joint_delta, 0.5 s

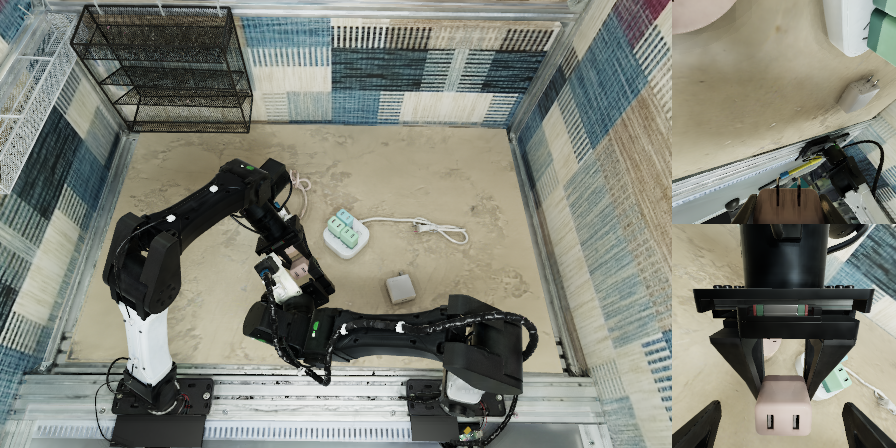R joints 78 94 57 -15 59 20, 222 28 157, 90 12 -42, 32 -85 43, 80. L joints -30 116 93 -73 43 -39, 259 24 123, -42 -55 -72, 32 -84 44, 39. Camera -94 -49 938, 48 0 -88, 0 -100 1

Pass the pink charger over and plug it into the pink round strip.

R477512479552486460482 L500500500500500500461
